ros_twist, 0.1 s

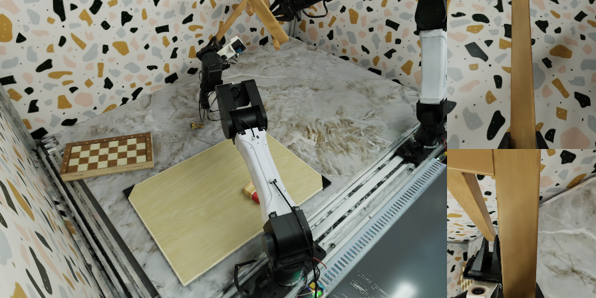R 552 -185 248, 72 46 -53, -9 -69 -72, 18. L 638 -30 175, 66 -68 33, -23 -59 -77, 18. Camera -136 583 637, 55 -46 -70, -64 -77 0

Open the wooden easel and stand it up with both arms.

right_twist: {linear: {x: 0.000, y: -0.002, z: 0.004}, angular: {x: 0.00, y: 0.00, z: 0.00}}
right_gripper: {position: 0.000}
left_twist: {linear: {x: 0.002, y: 0.001, z: 0.004}, angular: {x: 0.00, y: 0.00, z: 0.00}}
left_gripper: {position: 0.014}
